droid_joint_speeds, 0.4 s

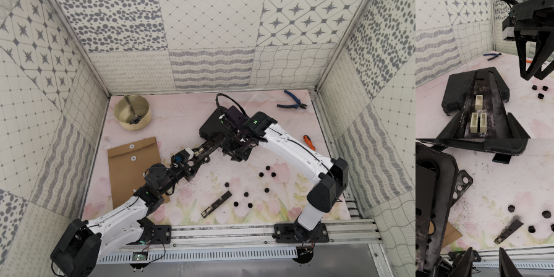R joints 45 98 97 -74 -8 72, 246 -27 199, 7 28 -96, -44 -85 -28, 30. L joints -36 53 13 35 9 8, 248 93 194, 69 -71 -9, -72 -69 -10, 49. Camera -139 38 977, 51 2 -86, -1 -100 -2

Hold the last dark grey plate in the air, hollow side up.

[0.16, 0.31, 0.20, 0.09, 0.19, -0.31, 0.68, 1.07, -0.12, 0.41, -0.67, 0.58, 0.36, 0.73]
